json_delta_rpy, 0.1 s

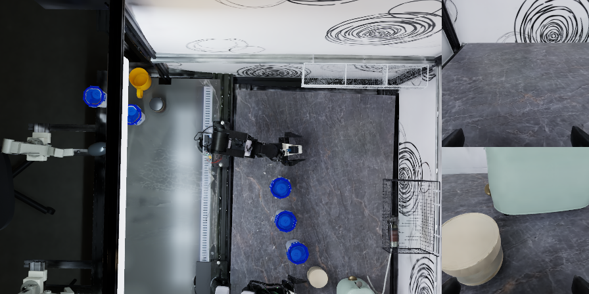R 358 -316 85, 93 -2 -37, -3 -100 -3, 95. L 337 293 105, 97 8 -23, 7 -100 -4, 95. Camera 23 256 2016, -1 2 -100, 100 2 -1

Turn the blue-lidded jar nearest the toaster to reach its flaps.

{"right": {"position": {"x": 1.1, "y": 2.8, "z": 2.5}, "rotation": {"roll": -0.1, "pitch": 0.3, "yaw": 0.9}}, "left": {"position": {"x": 2.3, "y": -0.9, "z": 3.6}, "rotation": {"roll": 0.0, "pitch": -0.2, "yaw": 0.0}}}
